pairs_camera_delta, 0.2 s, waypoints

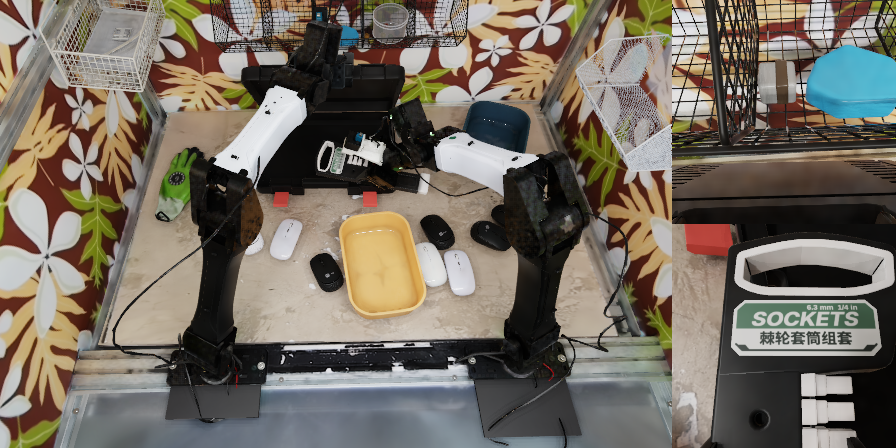R 62 -127 956, -62 12 77, 23 -92 32, 56. L -30 -355 898, 3 -54 84, 100 3 -2, 84. Camera 869, -2 -52 -86

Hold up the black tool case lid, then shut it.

R: position x=-9 y=-5 z=+7 rotation rx=+0.9 ry=+0.3 rz=-0.2 grip=-18 | L: position x=+0 y=+3 z=+2 rotation rx=-1.0 ry=+0.0 rz=+0.0 grip=+11
